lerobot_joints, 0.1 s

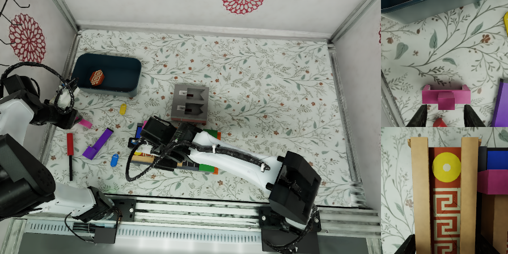R joints 64 118 93 -48 -8 -19, 180 127 83, 3 34 -94, 100 -7 0, 67. L joints 34 96 61 -43 15 52, 300 452 75, 32 -11 -94, -35 -94 -1, 41. Camera 25 37 800, 34 0 -94, 5 -100 2
{"right_j1.pos": 64.0, "right_j2.pos": 118.2, "right_j3.pos": 93.3, "right_j4.pos": -48.3, "right_j5.pos": -7.9, "right_j6.pos": -19.2, "right_grip.pos": 72, "left_j1.pos": 33.7, "left_j2.pos": 95.8, "left_j3.pos": 61.4, "left_j4.pos": -43.5, "left_j5.pos": 15.0, "left_j6.pos": 52.0, "left_grip.pos": 45}

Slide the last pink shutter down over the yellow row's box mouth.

{"right_j1.pos": 64.1, "right_j2.pos": 118.1, "right_j3.pos": 93.8, "right_j4.pos": -48.8, "right_j5.pos": -7.8, "right_j6.pos": -19.2, "right_grip.pos": 71, "left_j1.pos": 33.7, "left_j2.pos": 95.9, "left_j3.pos": 61.2, "left_j4.pos": -43.2, "left_j5.pos": 14.9, "left_j6.pos": 51.8, "left_grip.pos": 45}
